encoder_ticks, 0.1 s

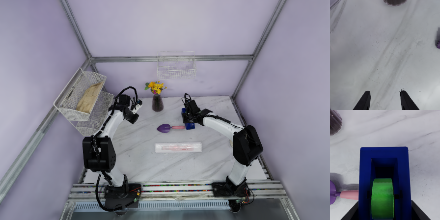R joints 31 103 79 -30 14 17, 421 -102 135, 61 7 -79, 15 -99 2, 58. L joints -3 95 79 -45 4 33, 411 269 159, 48 -11 -87, -55 -81 -20, 40. Camera -146 61 888, 65 0 -76, -2 -100 -1
2396,3218,2944,1703,2211,2243,58,2017,3134,2948,1533,2096,2420,40

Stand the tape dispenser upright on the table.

2438,3220,2982,1767,2205,2225,46,2046,3100,2984,1569,2104,2349,39
